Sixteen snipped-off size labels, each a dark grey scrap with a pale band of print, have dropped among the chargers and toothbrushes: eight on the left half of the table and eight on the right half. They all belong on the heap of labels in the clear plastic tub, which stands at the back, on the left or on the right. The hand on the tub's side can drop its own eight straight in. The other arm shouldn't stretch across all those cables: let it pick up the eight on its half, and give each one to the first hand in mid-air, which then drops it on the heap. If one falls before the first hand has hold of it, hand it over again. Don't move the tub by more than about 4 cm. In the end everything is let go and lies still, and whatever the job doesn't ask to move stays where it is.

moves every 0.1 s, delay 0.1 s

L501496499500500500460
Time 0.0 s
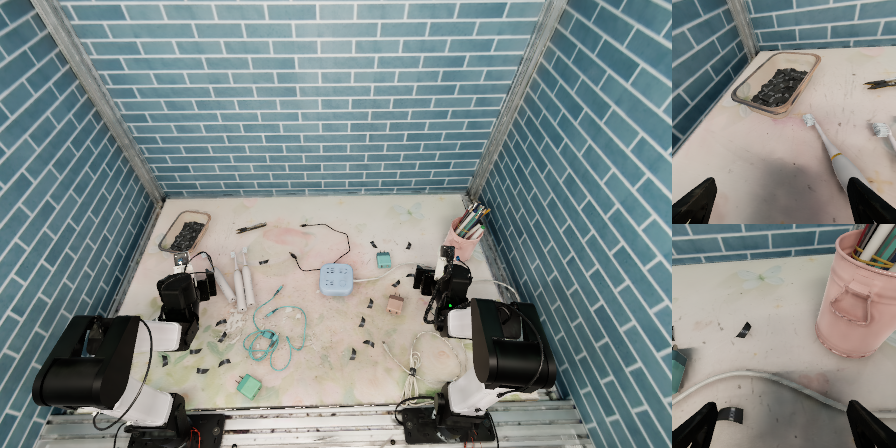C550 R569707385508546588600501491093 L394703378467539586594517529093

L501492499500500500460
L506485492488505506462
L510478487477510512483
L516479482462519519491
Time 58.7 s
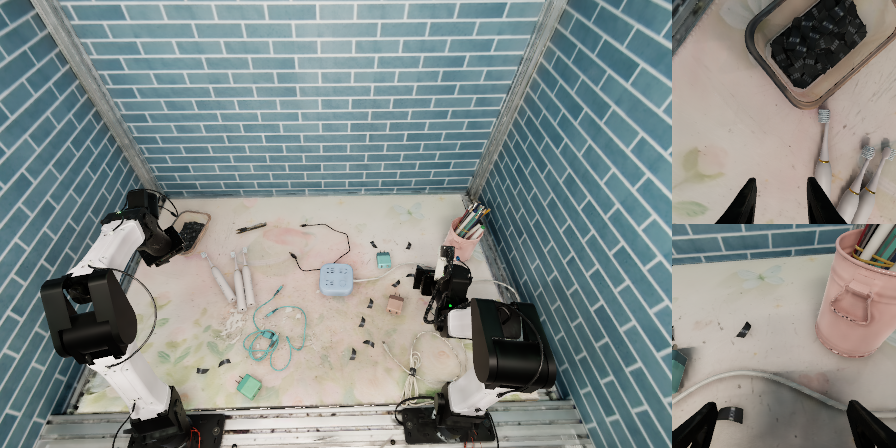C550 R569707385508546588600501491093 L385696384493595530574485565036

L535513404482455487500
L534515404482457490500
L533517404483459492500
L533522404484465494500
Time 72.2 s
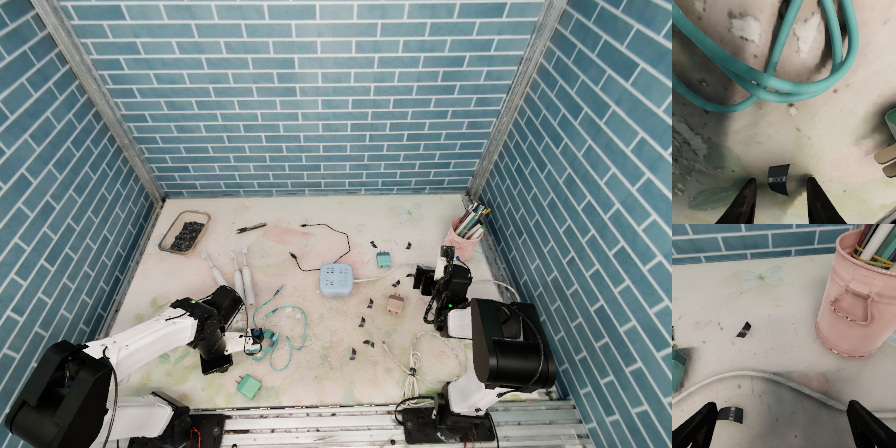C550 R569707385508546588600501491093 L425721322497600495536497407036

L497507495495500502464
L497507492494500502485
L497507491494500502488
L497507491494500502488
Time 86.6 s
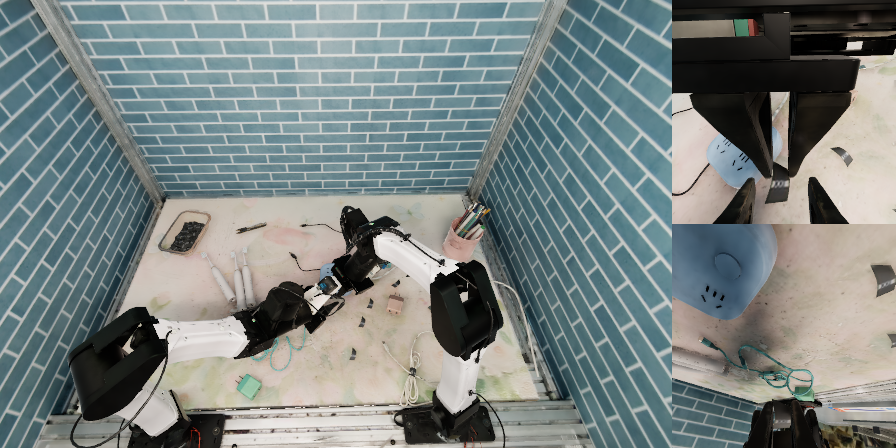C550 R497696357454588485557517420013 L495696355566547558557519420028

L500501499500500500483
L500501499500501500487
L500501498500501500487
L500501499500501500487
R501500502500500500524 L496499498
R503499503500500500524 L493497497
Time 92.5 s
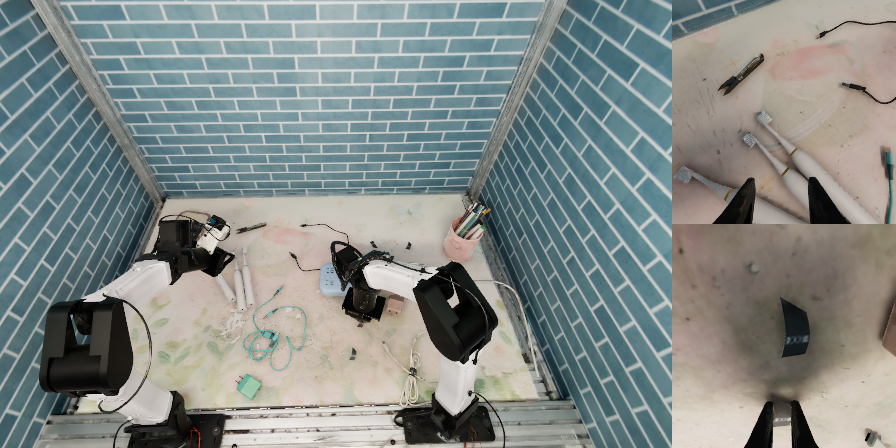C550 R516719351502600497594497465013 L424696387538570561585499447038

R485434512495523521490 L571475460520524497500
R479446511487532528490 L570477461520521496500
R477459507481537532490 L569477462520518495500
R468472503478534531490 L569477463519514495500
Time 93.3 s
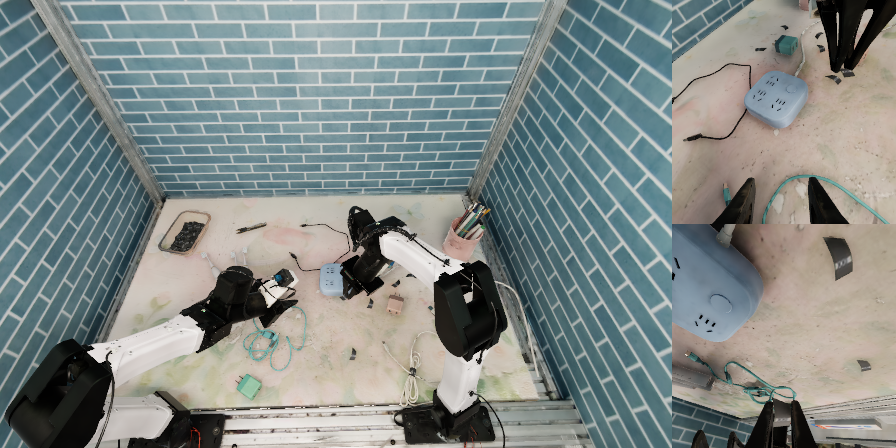C550 R503699357460591486562515423013 L476694353568553550549516415038

R478489498497505507490 L552489490506490495500
R487491501499504506490 L539494509504488495500
R491493503499503505490 L531490524505488494500
R492493503500502505490 L522484530506490492500
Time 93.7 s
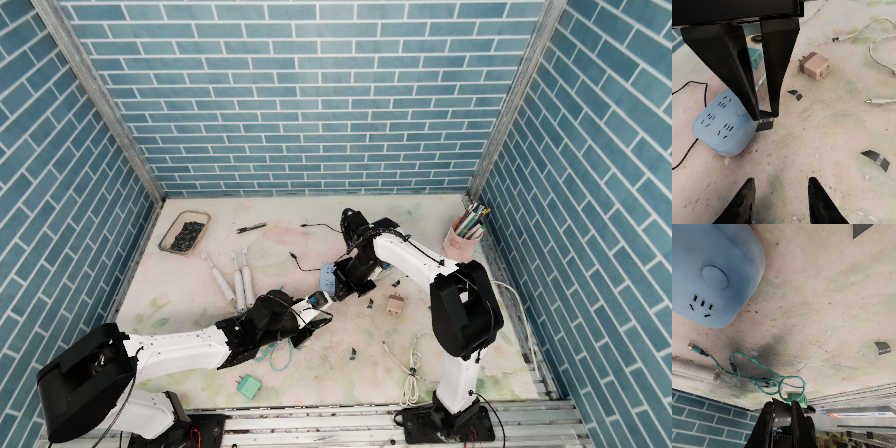C550 R499698356458589485559515421013 L491699347567555551550518415038

R493493502500501505490 L518483526505492492500
R493493502500501505490 L513481520505494492500
R493493502500501505490 L511480516504495493500
R494494502500501504490 L508480513504496493500
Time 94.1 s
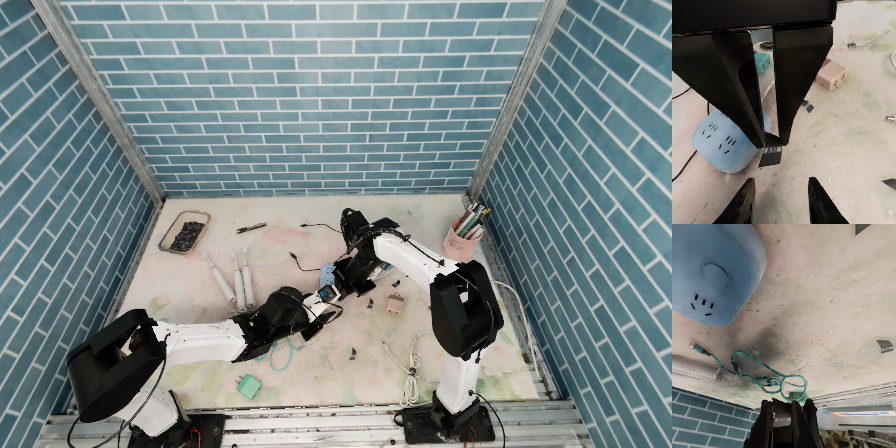C550 R498698356456589485559515420013 L494700351566553554553519417038

R496495502 L507480511504496494500
R498495502 L506482510504496494500
R499497502 L505483510503496495500
R500498501 L505483510503496495500
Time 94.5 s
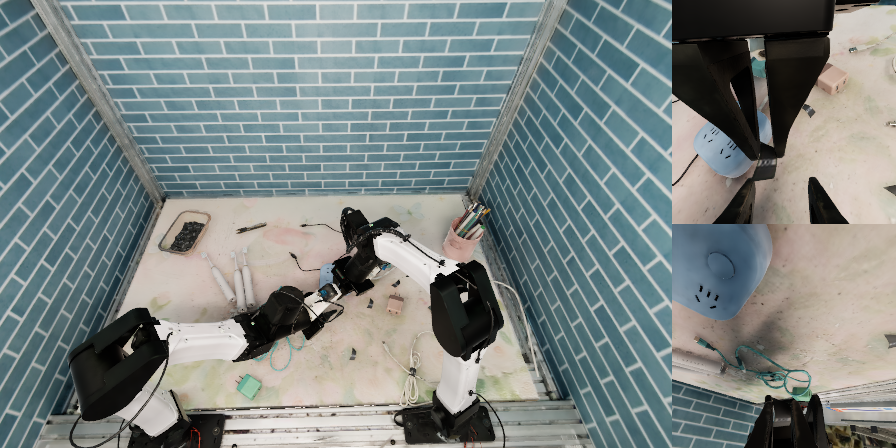C550 R497697357454587485558517420013 L494699352566551555554519418038

L504485509503497496500
L503489505502498497500
L500495502
hold
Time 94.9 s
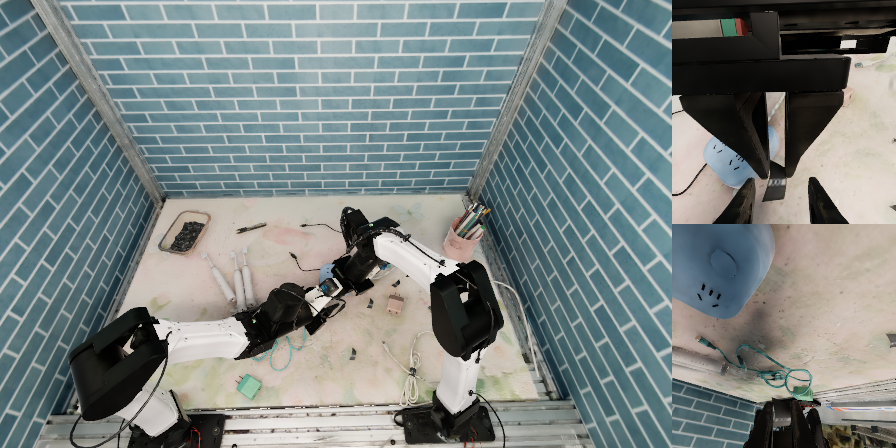C550 R497697357454587485558517420013 L496696354566548558556519420038

hold
hold
L500499500500500500462
L500499500500500500462
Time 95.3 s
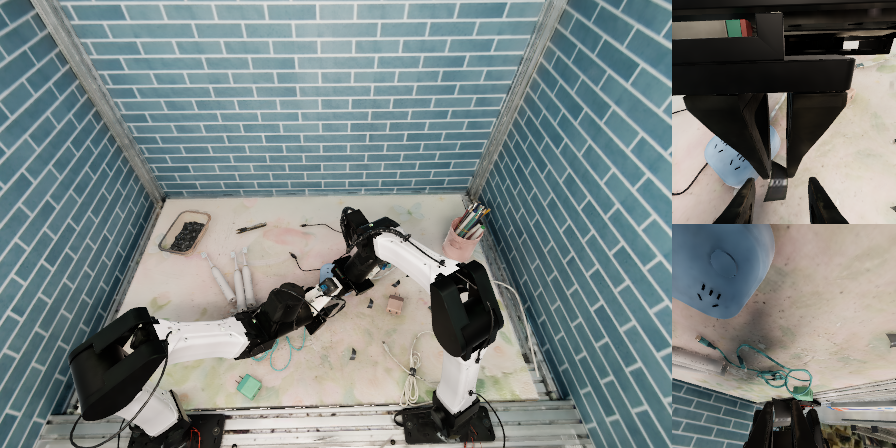C550 R497697356454587485558516420013 L495696355565548559557520420023

L501499498500501500479
L501499499500501500478
L501499499500501500479
R502499502501500500524 L497498498
R503498504501500500524 L494496496
R511499508502498498522 L475492500497498500490
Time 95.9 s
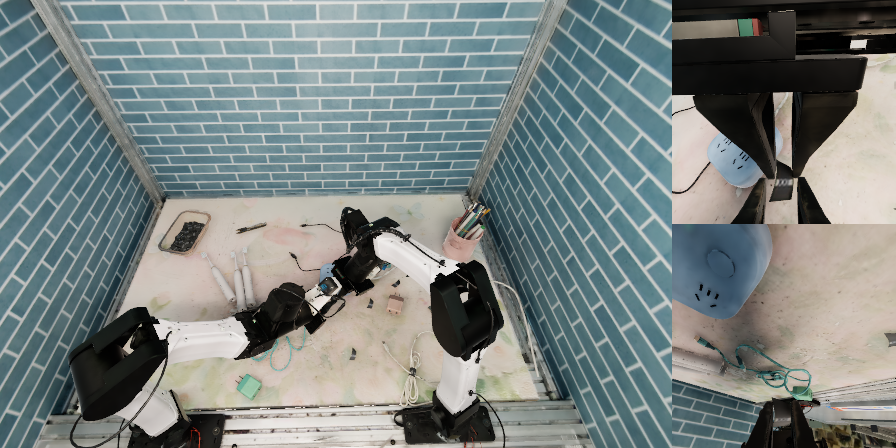C550 R497697356454587485558516420013 L495696355565548559557520420023

R519499512504495496522 L457488505495496500490
R529505514508490490518 L436490517490489501483
R534512511509485484500 L426499523485485504488
R534518505509480480500 L424512524480483506488
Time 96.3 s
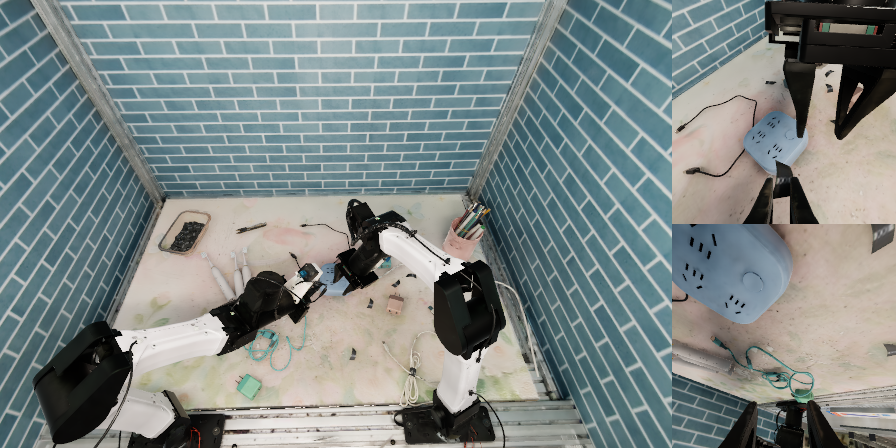C550 R502694362457590491562522425036 L479687362560547565567515428013

R534521504509477478500 L425516525478482506488
R534524502509476477500 L429511527479481504490
R534526502508476476500 L430508528481479503490
R534528502507476475500 L432508529482479502490
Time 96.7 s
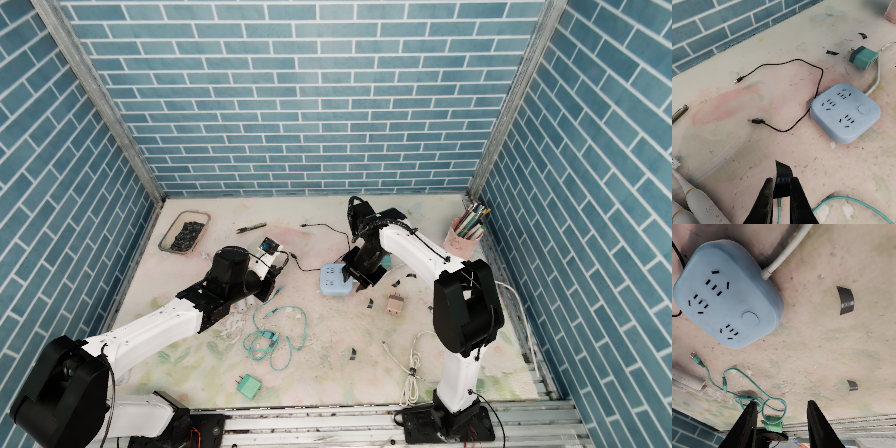C550 R509697364472596495577520439036 L456687373543558569581508442013

R534532500505476475500 L432512530483478501490
R533537497502479478500 L432518532484478501490
R531539496500483481500 L432520532485477501490
R526539497500488486500 L433518534488478500490
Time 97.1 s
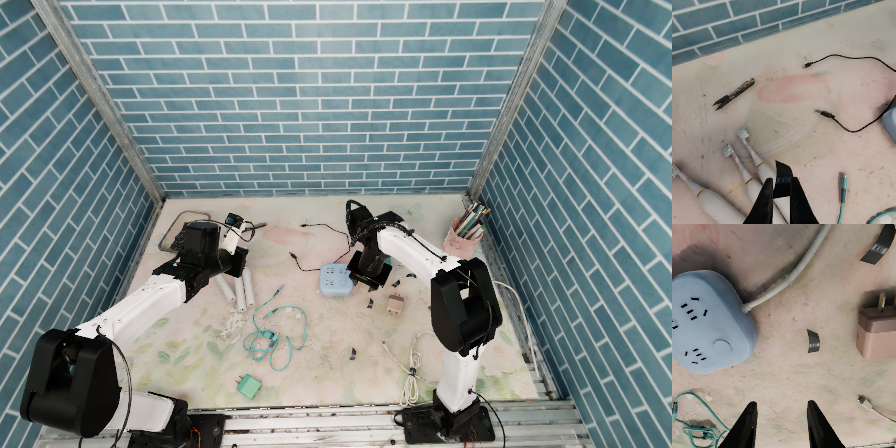C550 R517703365492600499591507459036 L430687388522567571595502468013

R522537499499492490500 L432515537491478500490
R517534500499495493500 L431516539493478500490
R514531500499497495500 L431517539494479500490
R511529499498498495500 L431520540495482500490
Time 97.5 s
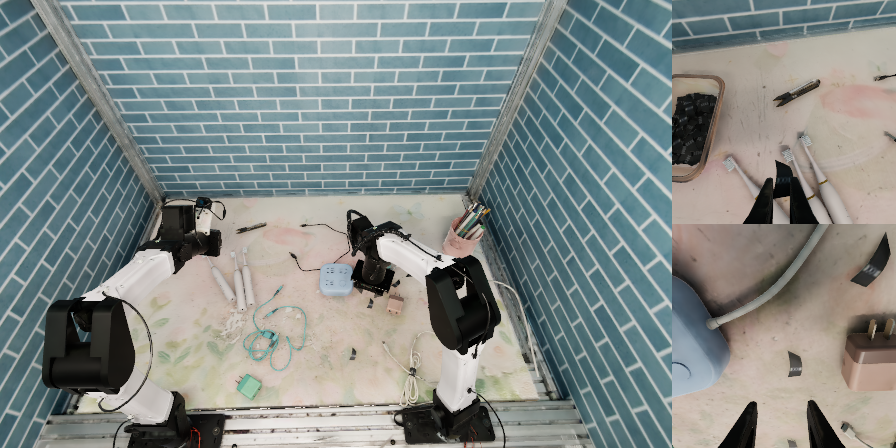C550 R521710365496600500593504464036 L408688402507570571600500491013

R509526498498499495500 L431521540496485500490
R508524497497499495500 L434525539496490500490
R508523495497499496500 L437529538496495500490
R509522495497499496500 L451536530496499500490
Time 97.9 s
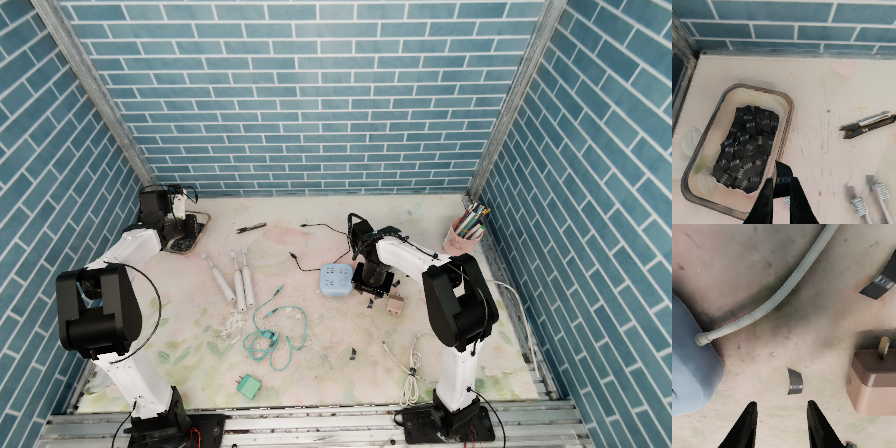C550 R521714366496600502593504464036 L387692415496570571600500506013

R509522494496499495500 L465543523496503500490
R509520494496499495500 L485544511496504500490
R509519493496499495500 L496540506497505500490
R509516493496499495500 L503529503499504500490
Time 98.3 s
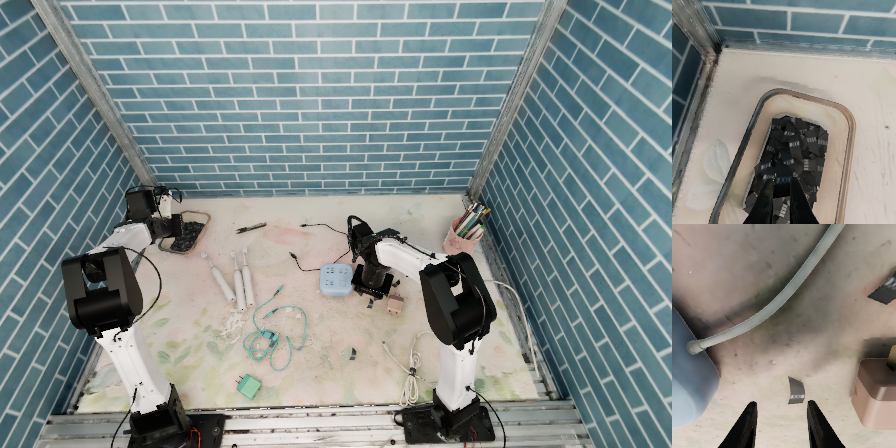C550 R521716367496600502593504465036 L374703422494572569600499509013

R509515492496499495500 L503522501500504500490
R509515492496499495500 L503521498498503500490
R510515492496499495500 L504522496497503500490
R508513493496499496500 L504523495496502500490
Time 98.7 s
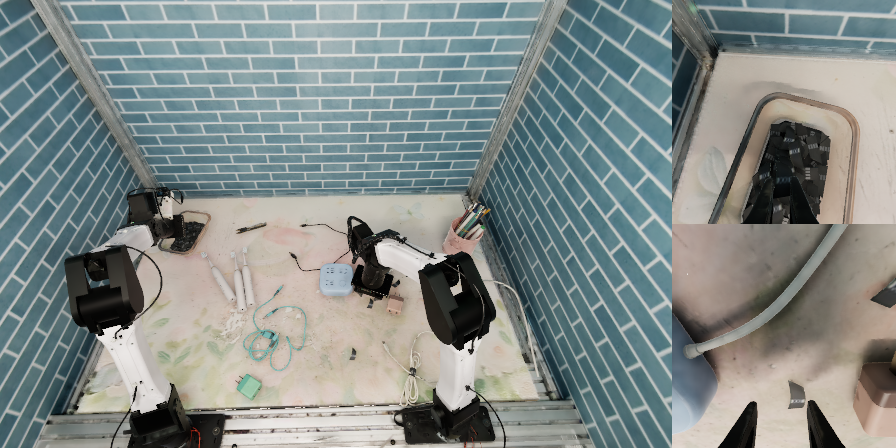C550 R521718366498600501594502465036 L374703423494570571600500508013

R506507495498500497500 L504523495496502500490
R503502499 L503523494495502499490
R502499499 L504523494495502499490
L503521494495502499490
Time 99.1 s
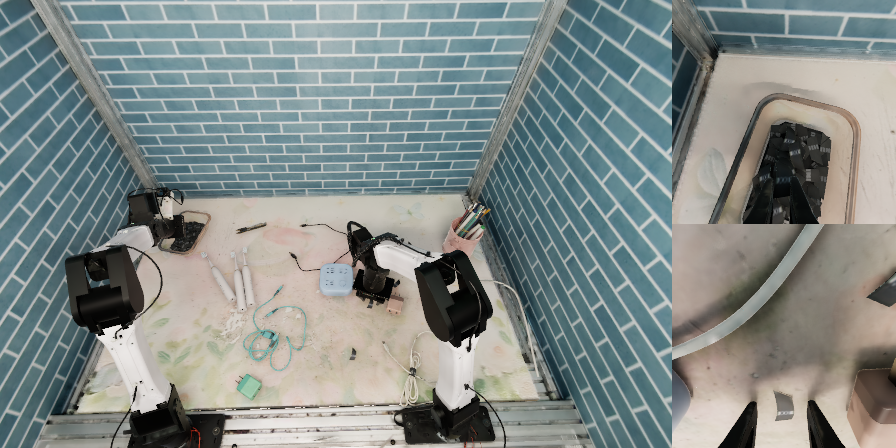C550 R523720365501600499594499465036 L374705423494570571600500508013

L503514495497502500490
L502505498
hold
L500496501
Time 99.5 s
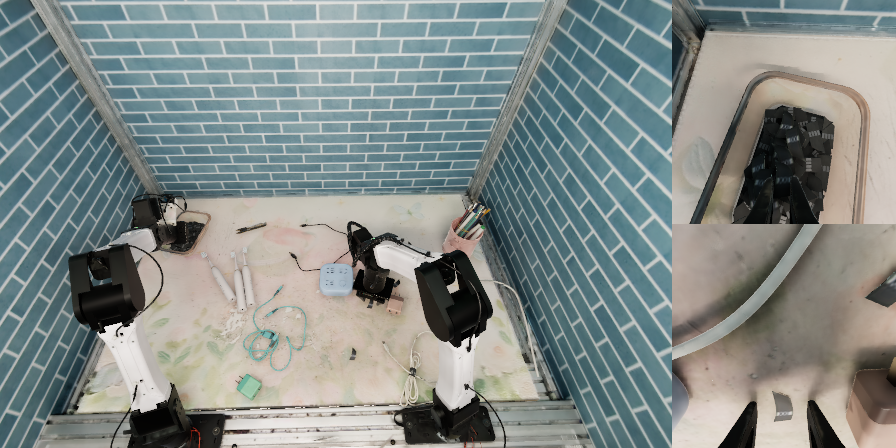C550 R523720365501600499594499465036 L375709422496573568600500506013

L500497501
L500497501
L500497501
L500497501
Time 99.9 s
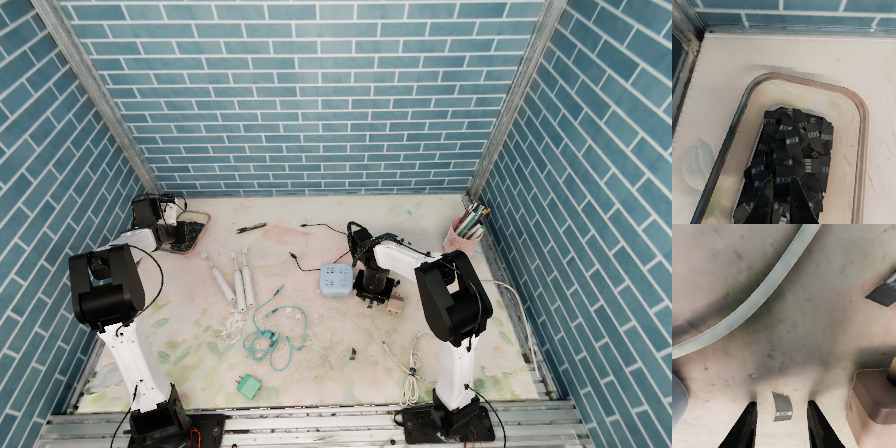C550 R523720365501600499594499465036 L375709422496572569600500506013

L500498500
L500498500
L500498500
L500498500
R500501500499500500500 L500493500500499500526
R500504499 L500489500500499500526
R501506498498500500500 L508473494500501500521
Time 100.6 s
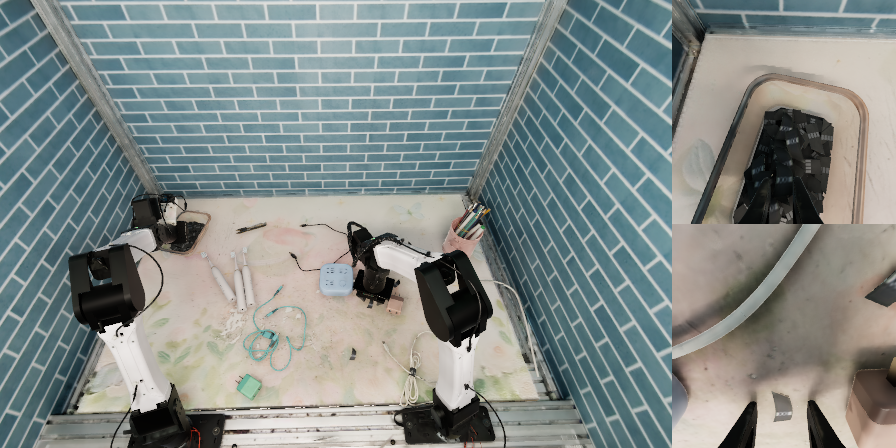C550 R523720365501600499594499465036 L375709422496572569600500506038

R501508497497500499500 L516457488500502500500
R501510497496500499500 L538450473500511500500
R500512497496499499500 L557449460501519500500
R501514496495499498500 L572465448501527500500
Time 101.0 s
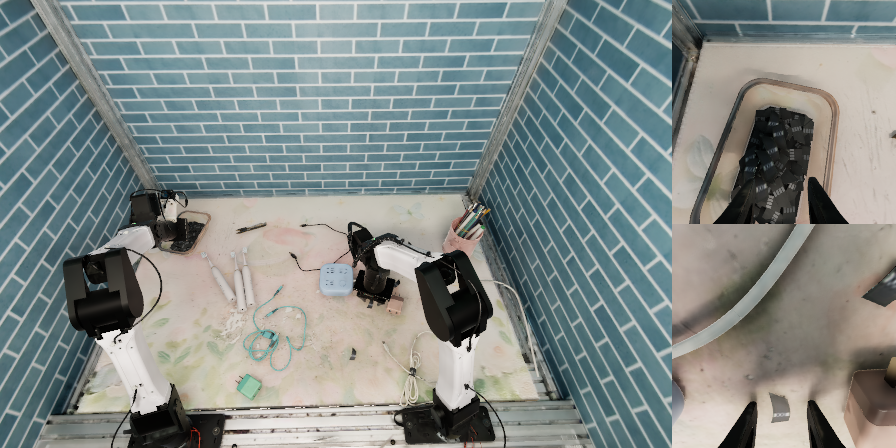C550 R523721365501600498594498465036 L381700418499572569600500501038

R501517495494499498500 L577480444501531499500
R501515495495500498464 L577489444502532499500
R501515496495500498464 L576489446504532499500
R501510497496500499484 L577486448508532499500
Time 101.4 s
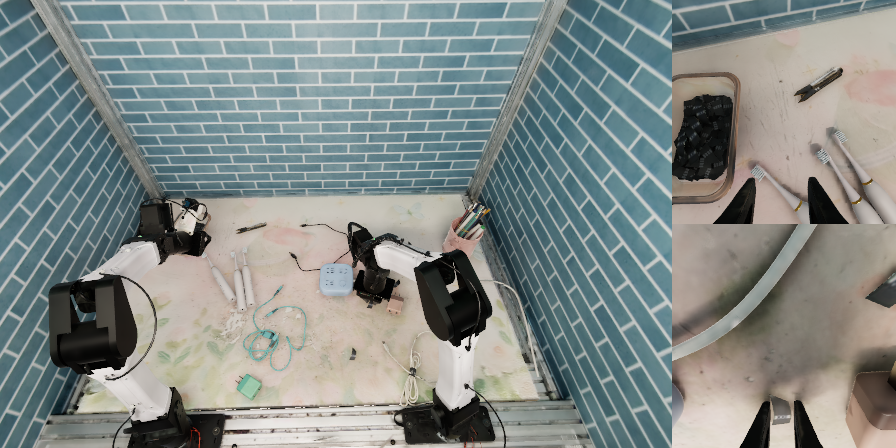C550 R523721365501600498594499465013 L407695398523572566595499468038

R500505498498499499488 L577484449512532499500
R500496499499499500488 L577484451515530498500
R499487501501499501488 L576484453516528498500
R498469501501500501490 L576484455518525497500
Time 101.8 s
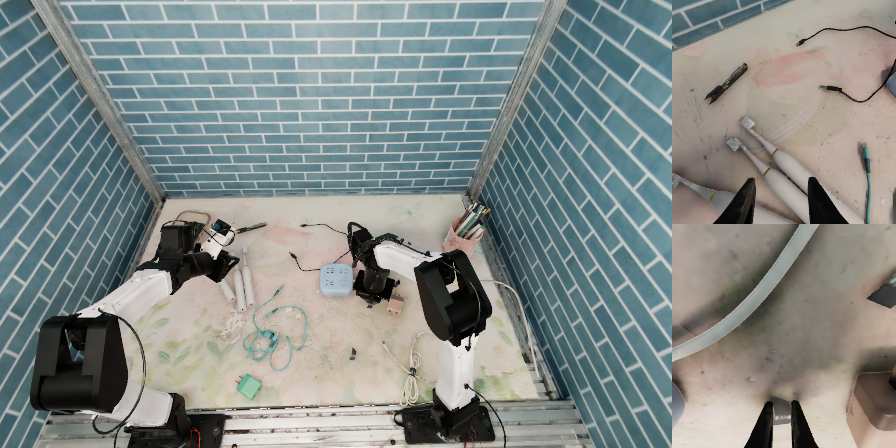C550 R523721364501600498594498465013 L433693381545565561579502439038

R495451502501501502490 L575484456519523497500
R483438501498512512490 L574485457518519496500
R473435497493522520490 L573485461518515496500
R464451488484532528490 L571486465515508496500
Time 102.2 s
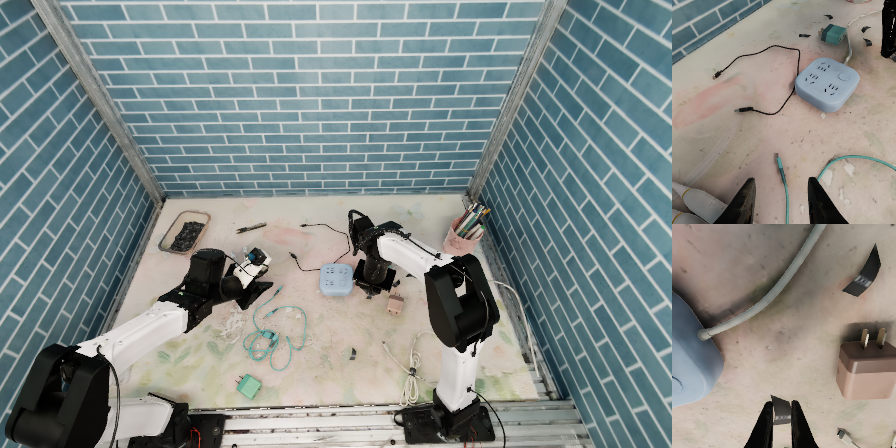C550 R520705367493600500591507458013 L459693363563556554558512420038

R456466482477537533490 L569488468512502496500
R449481478475534531490 L564490476509496496500
R442487477477530529490 L558494484506491496500
R447491479484520520490 L544503503503489497500
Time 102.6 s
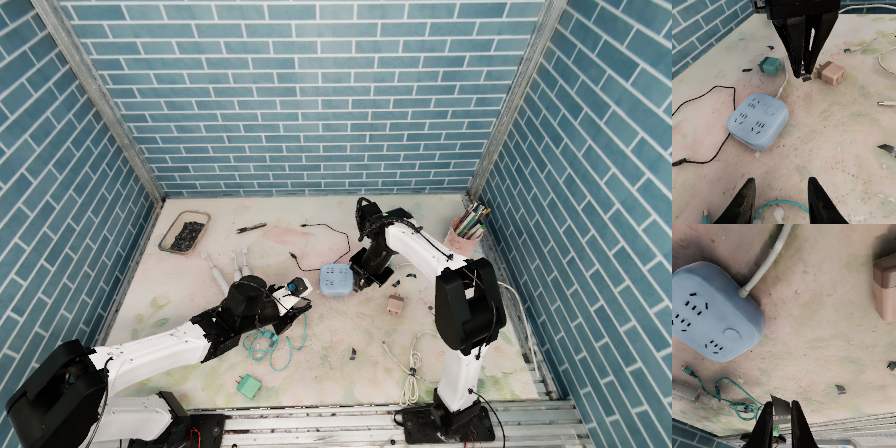C550 R510698363466593489567517428013 L484693348570551550548518414038

R452494481490511514490 L534501520503488496500
R464492488496505509490 L523494530504489495500
R476492494498503507490 L518491528504491494500
R485494498499502505490 L512489521503493495500
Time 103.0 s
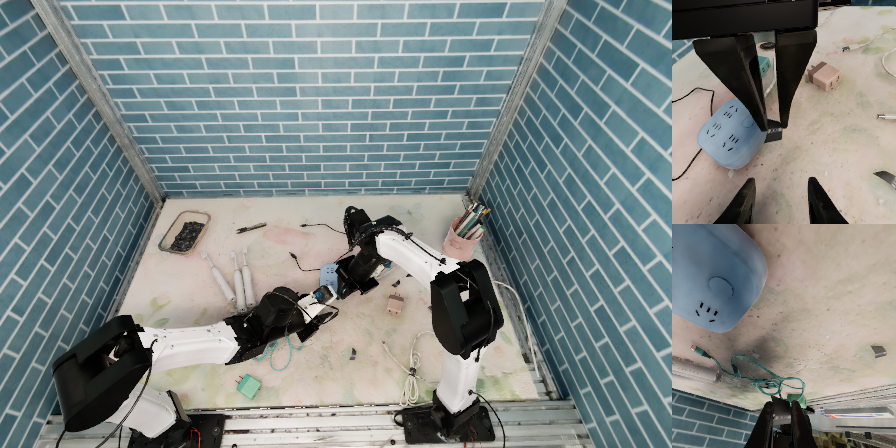C550 R500698357458589485560515421013 L492698350567552553552519417038

R489495499499501504490 L509489516503495495500
R490496498500500504490 L506490512502495496500
R491496498500499504490 L504491510502496497500
R491496498500499504490 L503491510501496497500
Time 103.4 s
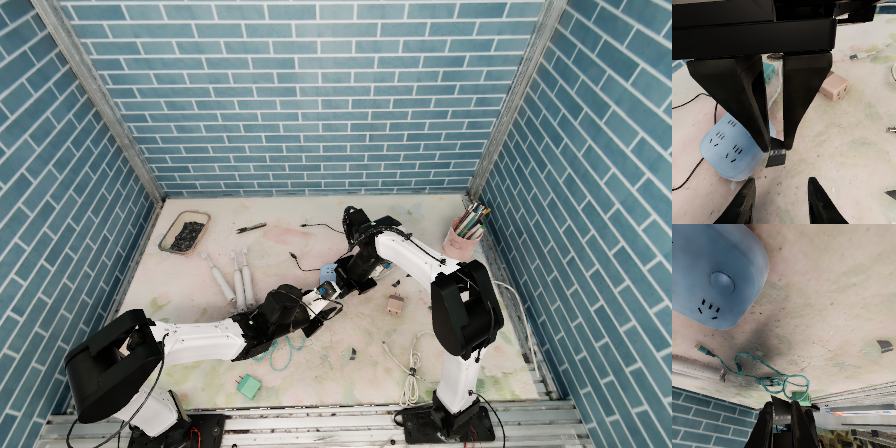C550 R500697357457589486557515420013 L494698353567550555554519418038

R491496497500499504490 L503491509501496497500
R492496498500499503490 L503491509501496497500
R494497498 L503493507501497498500
R498498500 L501497505
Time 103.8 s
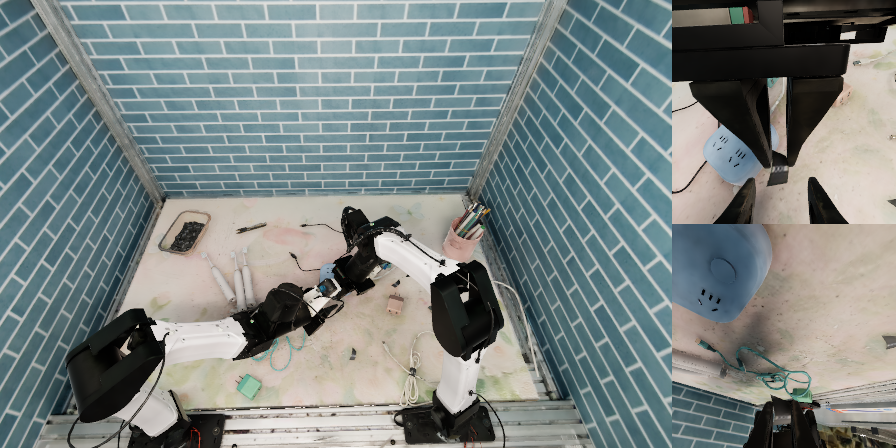C550 R497697357455588485558516420013 L495695354567548557556519419038

R499499501 L500500502
hold
hold
hold
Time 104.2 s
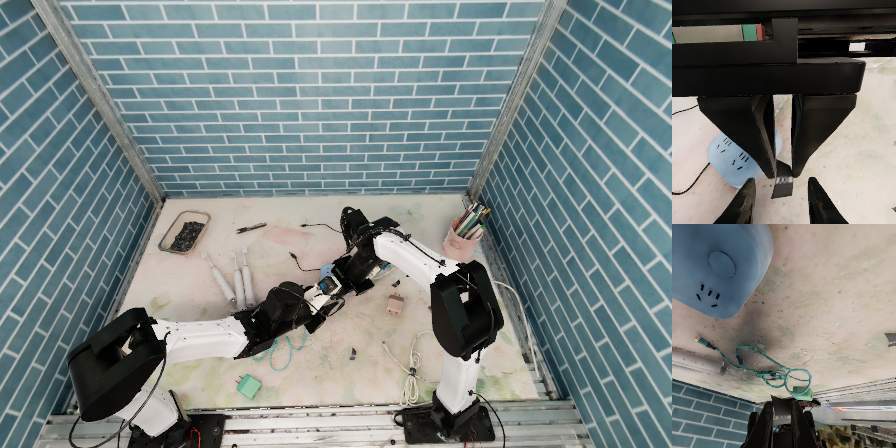C550 R497696356454588485558516420013 L495695355566548558557519420038

hold
L500500500500500500463
L500500500500500500463
L500500500500500500484
L500500500500500500488
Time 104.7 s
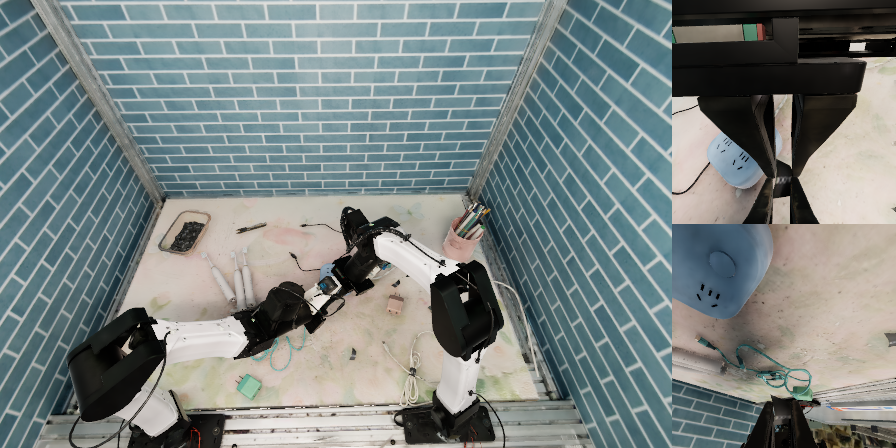C550 R497696356454588485558516420013 L495695355566548558557519420013

L500500500500500500488
L500500500500500500488
R502499502500500500524 L496499498
R504499503500500500524 L492497497
R511499500504496496520 L472493501498497501490
R518501496507491493500 L452489505495495501490
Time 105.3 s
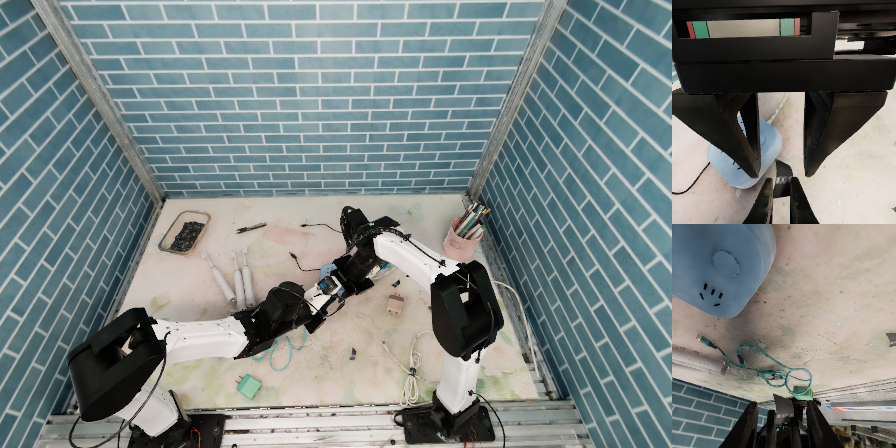C550 R497696357454588485558517420036 L494695355566548559558519420013

R522505486511484487500 L429488516489488502490
R524509477514478482500 L420492522484484503490
R524517468514475478500 L418503523480481505490
R522521464513473476500 L420509523477480505490
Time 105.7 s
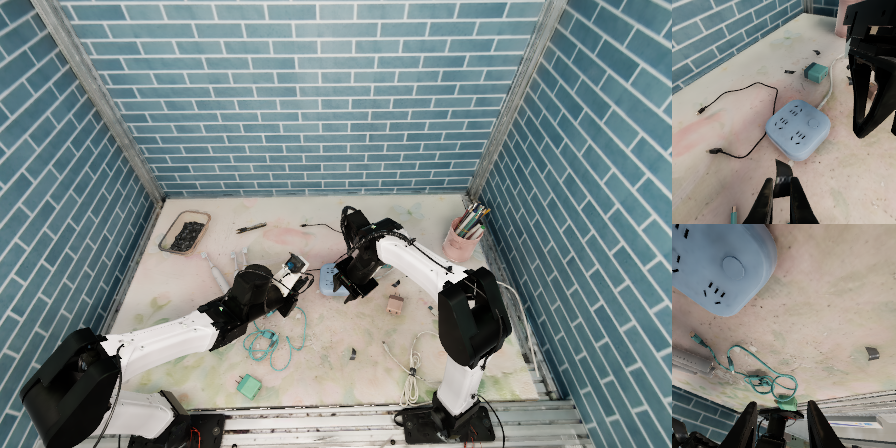C550 R501695354463592490569521431036 L473688365555550567571514431013

R522524465512473475500 L423507525478479503490
R523525467511474475500 L424505526480478501490
R522527468509477477500 L425506527483477500490
R521528469508480479500 L427510528484476500490
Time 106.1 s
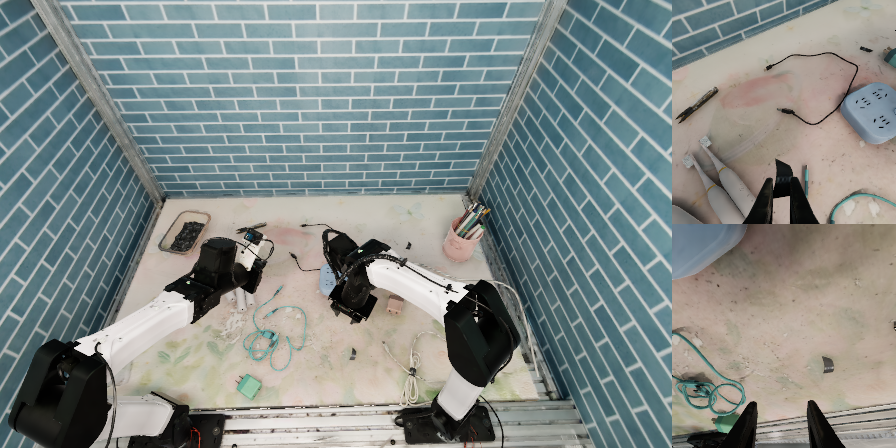C550 R504702340486599494590510458036 L442686379531563571590505456013

R519529474506487484500 L428514530485476500490
R516528479505492489500 L428512532488476499490
R512527488504497494500 L426510535492477499490
R509526493504499496500 L426510536494477499490
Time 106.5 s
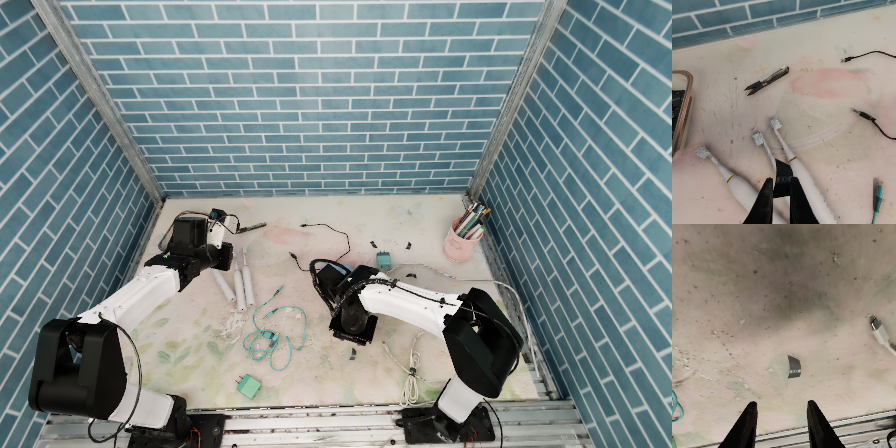C550 R508709330498600496595500469036 L417689392512570570598501482013

R506523498504500497500 L426512538496480499490
R505522500503500498500 L427513539497482499490
R505519502503500498500 L429516540498488499490
R506518502502500497500 L431517541499492499490
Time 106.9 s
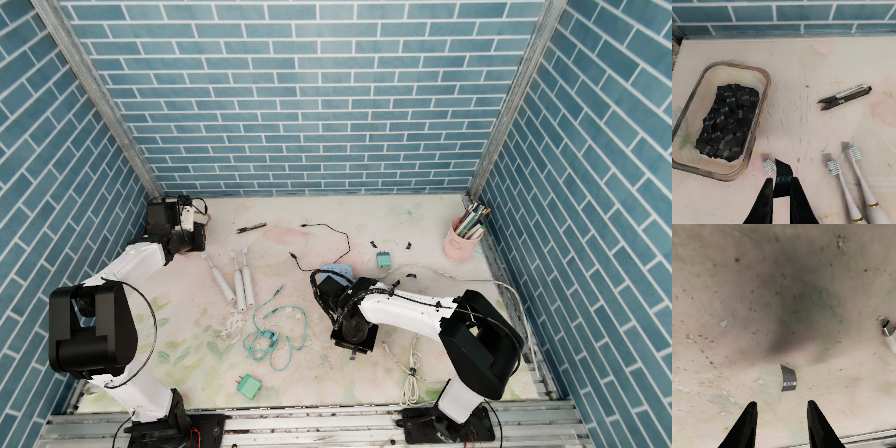C550 R507715329497600498595502470036 L392693407496572569600500505013

R507517501502500496500 L443524535
R507518501501500495500 L457529529
R509517499500500495500 L480532516499505500490
R509516498500500494500 L495531508500506500490
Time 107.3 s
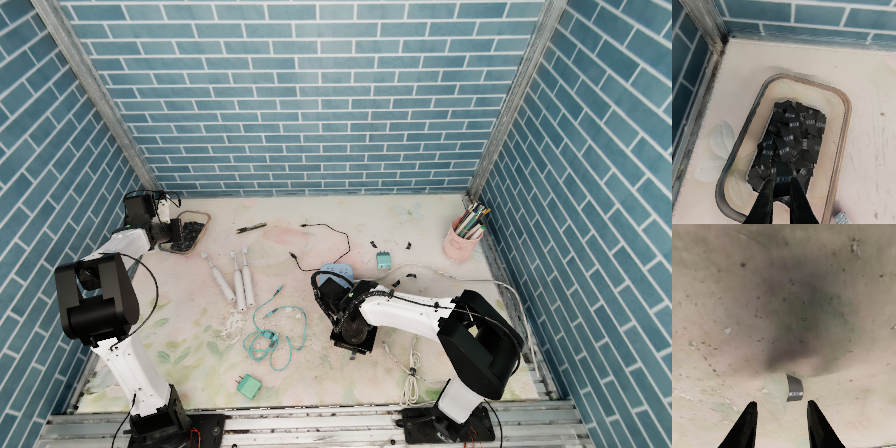C550 R507716330496600500595504470036 L374701416491573568599500513013

R510515498499500494500 L504520503501506500490
R510513498499500494500 L506514501501505500490
R511513497499500494500 L506511499500504499490
R511512497499500494500 L506512496499504499490
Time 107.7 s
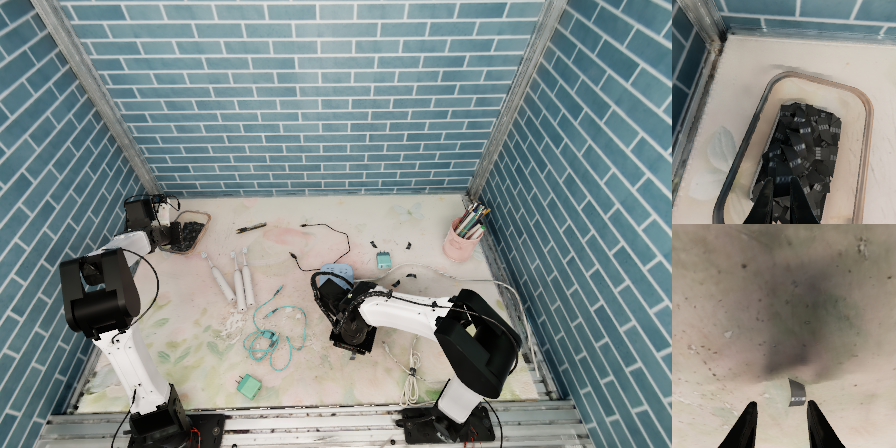C550 R506717330495600500595504469036 L372705418491571570599501511013

R511512497499500494500 L506513495498504499490
R509510498499500495500 L507513494497504499490
R506506499500500496500 L507513494497504499490
R503502500 L506513494497503498490
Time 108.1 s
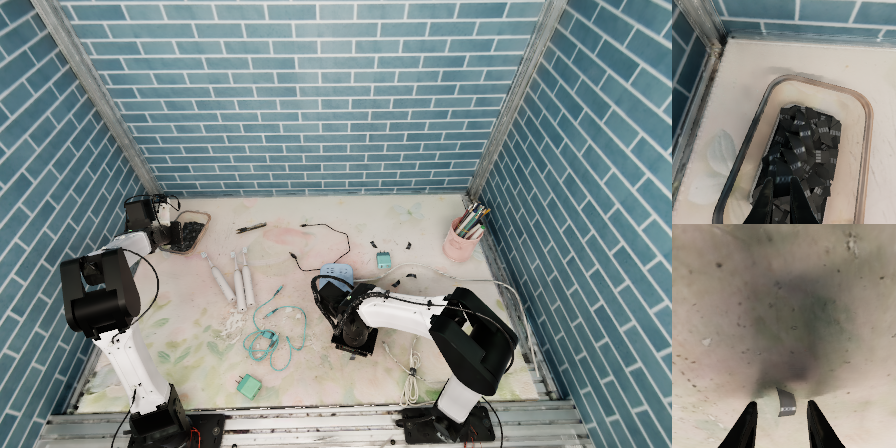C550 R509720330500600499595500469036 L372705418492570571599501510013

L505512494497503498490
L504508497498502499490
L503503498
hold
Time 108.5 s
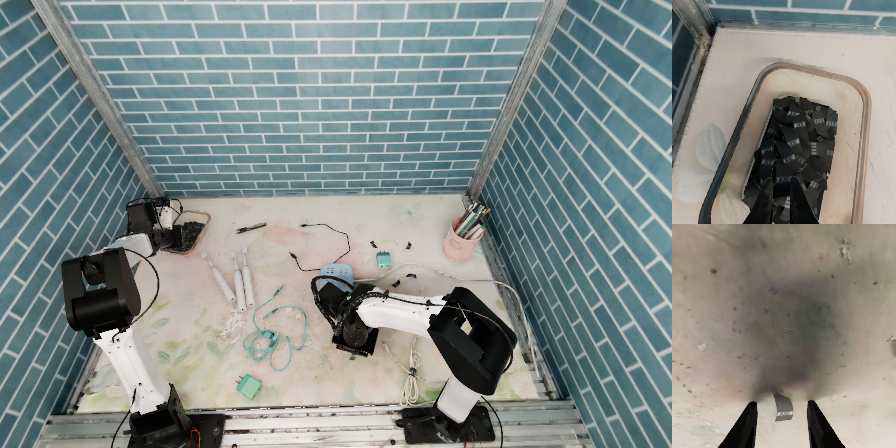C550 R509720330501600500595499469036 L373708417495572569600500508013

hold
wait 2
R501503499 L499495499500500500526
R502505498498500499500 L499490500500500500526
R502507498498500498500 L508474494499501500521
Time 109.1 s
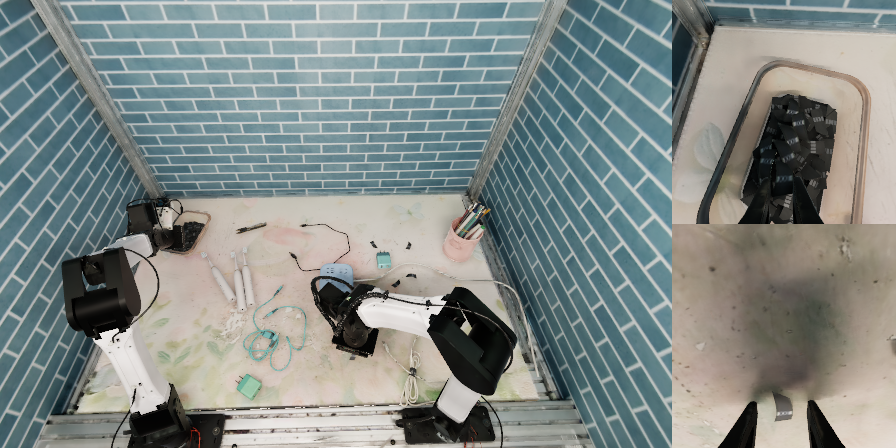C550 R510720329502600499595498469036 L373709417495572569600500508038

R502507498498500498500 L516458489500503500500
R501506498498500498500 L538449476501511500500
R502508498497500497500 L558443466504520501500
R503510497497500497500 L574454455504528501500
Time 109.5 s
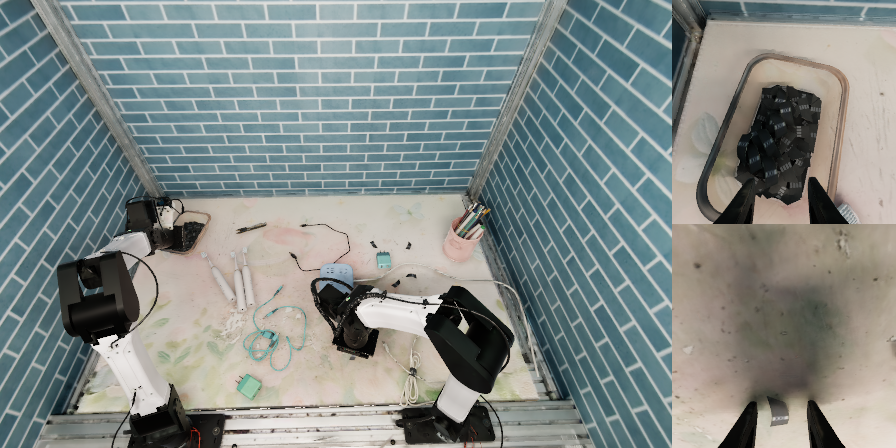C550 R510721329503600498595497469036 L381700411500574568600499500038

R504512496496500496500 L579470451504532500500
R504512497497500497465 L579481450505533500500
R504512497497500497465 L579484450506533499500
R507508495497500497483 L579481452510532499500
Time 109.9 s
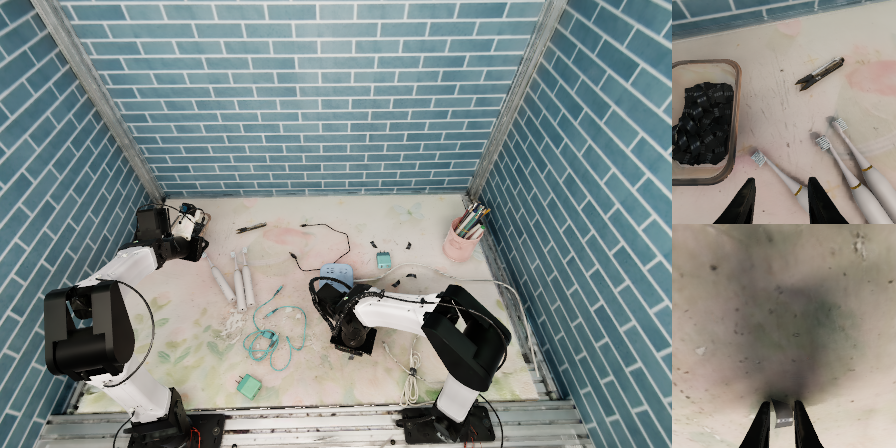C550 R508721330501600499595499470013 L406696394522573565595499468038

R507502495498500497488 L579478454514532498500
R506493497499500499488 L578478455517530498500
R504485498501500501488 L578478457519528497500
R504467500500501501490 L578478459520526497500
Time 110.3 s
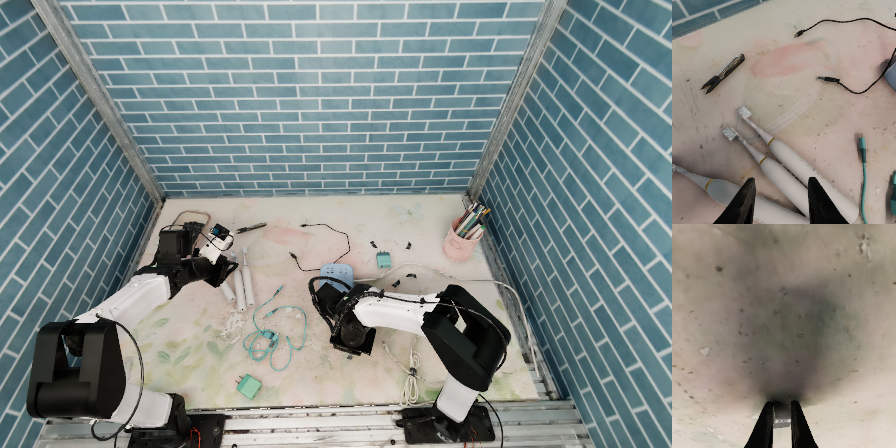C550 R508721330502600498595498470013 L432695378544567560580501440038

R502449504 L577478461521523496500
R496436521498512511490 L576478464521519495500
R492432535495522520490 L575479465520515495500
R493446543487533527490 L573480469517508495500
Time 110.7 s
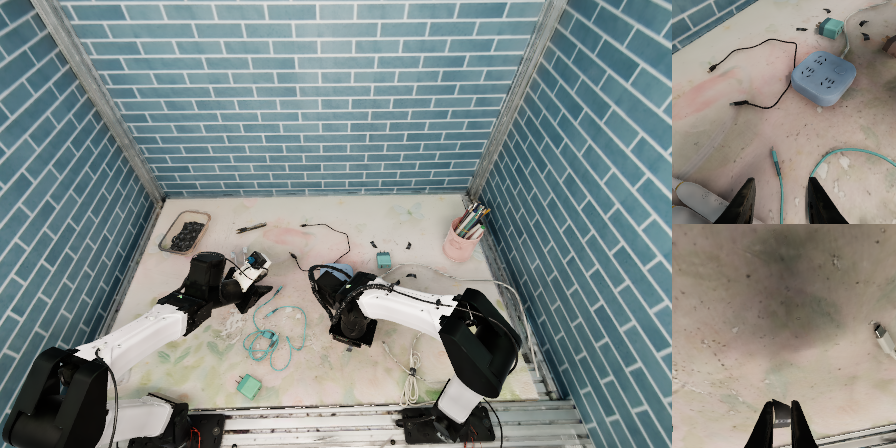C550 R507706336494600499592505461013 L459695361563558552558510419038

R488459543481537531490 L572480473515502494500
R480474540478533531490 L566483481512496494500
R472484540477529530490 L560489488508491495500
R468488530483518523490 L545495506505488495500
